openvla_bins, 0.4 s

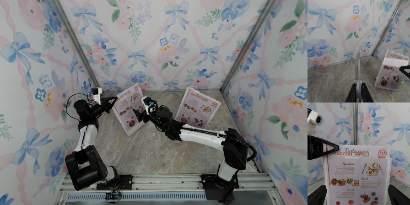R -73 19 722, -70 -52 50, 71 -56 41, 89. L -232 -24 759, 70 -56 45, 66 26 -71, 8. Camera 885, -2 -64 -77

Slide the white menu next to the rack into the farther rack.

128 128 128 128 128 128 248 129 131 131 129 127 128 0
